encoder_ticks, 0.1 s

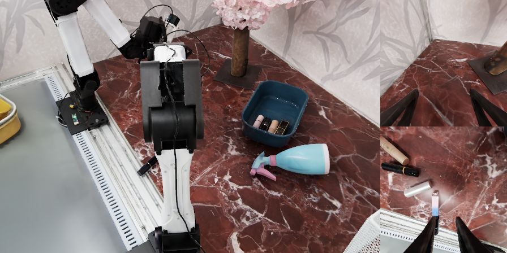R joints 64 104 80 -62 6 37, 172 -1 94, 12 2 -99, 44 -90 3, 39. L joints 0 87 23 40 -18 -7, 379 353 90, 86 30 -40, 32 -95 -3, 93. Camera -127 -553 738, 36 59 -72, 85 -52 0
2773,3231,2962,1337,2112,2467,39,2049,3043,2308,2499,1844,1971,93

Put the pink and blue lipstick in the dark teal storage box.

2825,3209,2918,1383,2124,2546,40,2049,3043,2308,2499,1844,1971,93
